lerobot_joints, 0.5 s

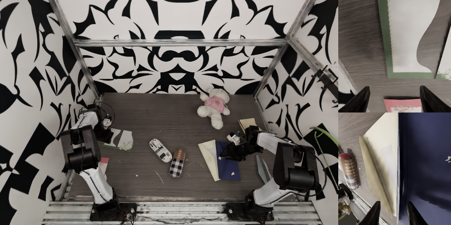R joints -8 94 48 -48 -38 -4, 253 -238 53, 5 61 -79, -8 -78 -62, 35. L joints 19 110 79 -54 -5 31, 347 429 54, 2 10 -100, -22 -97 -10, 69. Camera -123 66 904, 62 -1 -78, 0 -100 1
{"right_j1.pos": -8.2, "right_j2.pos": 94.1, "right_j3.pos": 48.4, "right_j4.pos": -48.1, "right_j5.pos": -37.8, "right_j6.pos": -4.2, "right_grip.pos": 39, "left_j1.pos": 18.5, "left_j2.pos": 110.3, "left_j3.pos": 79.0, "left_j4.pos": -53.9, "left_j5.pos": -5.4, "left_j6.pos": 30.8, "left_grip.pos": 79}

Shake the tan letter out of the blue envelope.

{"right_j1.pos": -6.0, "right_j2.pos": 93.5, "right_j3.pos": 47.5, "right_j4.pos": -44.8, "right_j5.pos": -34.8, "right_j6.pos": 0.0, "right_grip.pos": 38, "left_j1.pos": 18.5, "left_j2.pos": 110.3, "left_j3.pos": 79.0, "left_j4.pos": -53.9, "left_j5.pos": -5.4, "left_j6.pos": 30.8, "left_grip.pos": 80}
